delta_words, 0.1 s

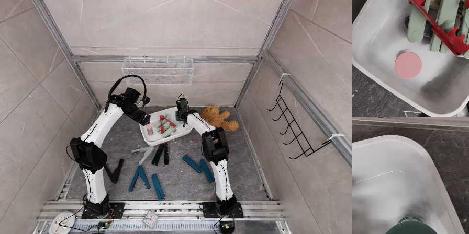R 52 778 677, -5 74 68, 100 0 7, 43. L -196 669 552, 22 91 34, 83 0 -55, 91. Camera 884, 1 76 65, 100 -1 0

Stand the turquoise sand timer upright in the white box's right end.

R left 3 down 16 near 1 tipnear 1 ccw 1 close 13 L right 0 tipaway 0 open 1
